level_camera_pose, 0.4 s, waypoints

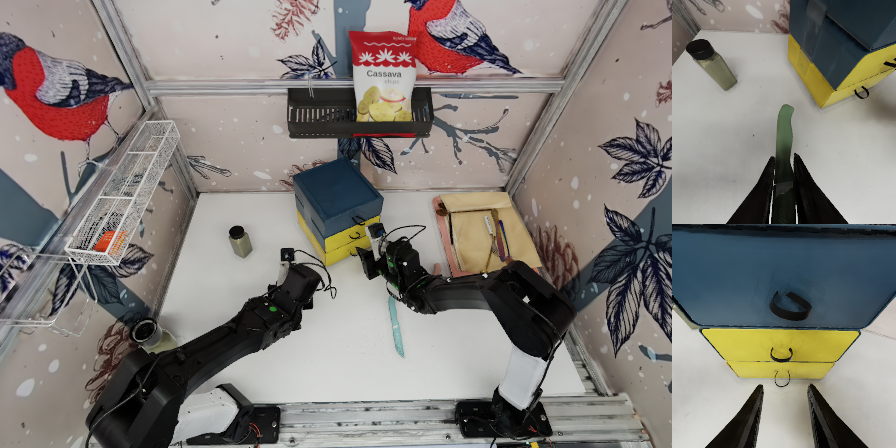R 89 763 546, -45 36 82, 87 -1 49, 47. L -106 760 426, -7 66 75, 100 1 8, 18. Camera 883, 0 77 64, 100 -1 0
R522691386455536582587499549047 L473690356493566575600501508018

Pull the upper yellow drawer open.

R519691391454536581587499549047 L474690356494566575600500508000
